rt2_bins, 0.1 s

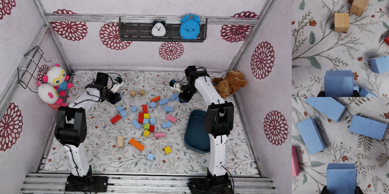R 458 -195 96, 11 19 -98, 83 -55 -2, 28. L 459 193 97, 39 -38 -84, -60 -80 8, 28. Camera -146 18 981, 57 1 -82, 2 -100 1

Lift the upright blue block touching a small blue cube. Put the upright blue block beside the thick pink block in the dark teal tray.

0 118 123 132 128 129 132 193 123 121 134 115 121 126 193
